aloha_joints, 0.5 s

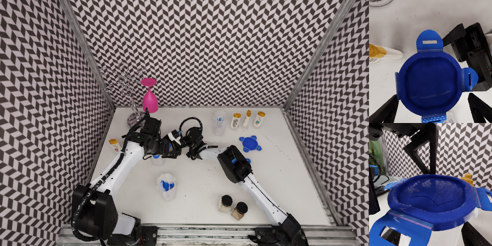R joints 40 164 120 61 -74 14, 360 211 95, -41 91 8, 91 41 3, 74. L joints -17 81 67 -51 -5 -16, 328 225 154, 43 -3 -90, 1 -100 4, 93. Camera -112 75 887, 63 2 -78, 1 -100 -2
[-0.293, 1.416, 1.175, -0.882, -0.093, -0.287, 0.99, 0.700, 2.865, 2.099, 1.062, -1.289, 0.244, 0.79]

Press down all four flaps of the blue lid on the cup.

[-0.156, 1.404, 1.295, -0.992, 0.140, 0.388, 1.00, 0.698, 2.863, 2.102, 1.060, -1.307, 0.251, 0.72]
